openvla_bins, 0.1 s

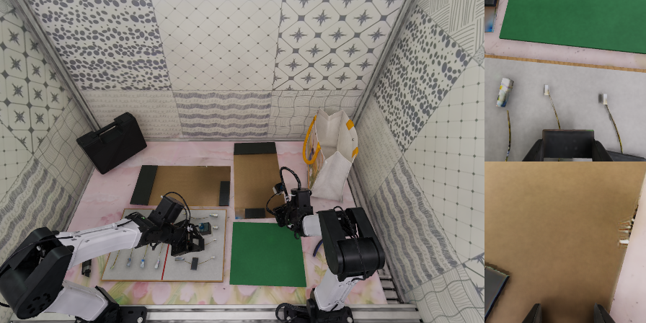R 146 185 987, -28 -1 96, 91 -33 26, 41. L -147 276 858, 58 44 69, 10 80 -59, 38. Camera 896, 0 -63 -77

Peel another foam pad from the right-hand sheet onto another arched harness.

128 128 128 128 128 128 111 128 129 130 126 127 128 86
